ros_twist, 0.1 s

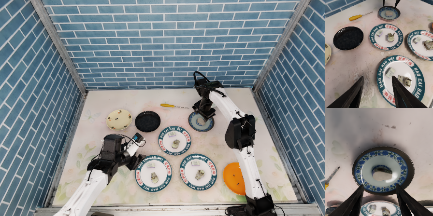R 490 -195 58, 4 2 -100, -84 -54 -4, 65. L 279 156 119, 46 -55 -70, -76 -65 2, 58. Camera -78 74 899, 61 -5 -79, -10 -99 -1

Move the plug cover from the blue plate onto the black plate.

right_twist: {linear: {x: 0.008, y: 0.003, z: -0.055}, angular: {x: 0.00, y: 0.03, z: -0.10}}
right_gripper: {position: 0.066}
left_twist: {linear: {x: 0.000, y: 0.000, z: 0.000}, angular: {x: 0.00, y: 0.00, z: 0.00}}
left_gripper: {position: 0.058}
